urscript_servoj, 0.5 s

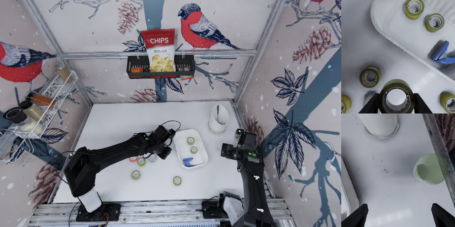R joints -19 55 44 -45 -2 -3, 241 -377 143, 54 -13 -83, -25 -97 -1, 85. L joints -50 102 76 -38 -2 -7, 275 -23 105, 31 -31 -90, -69 -73 1, 44. Camera -115 -51 886, 64 -1 -77, -2 -100 -1
servoj([-0.3312, 0.9546, 0.7665, -0.7930, -0.0309, -0.0574]) # right
rq_move(0) # right
servoj([-0.8769, 1.7722, 1.3224, -0.6564, -0.0425, -0.1265]) # left
rq_move(123) # left

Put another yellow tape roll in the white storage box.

servoj([-0.9937, 2.3693, 2.2290, -0.9609, -0.0612, -0.1437]) # left
rq_move(165) # left
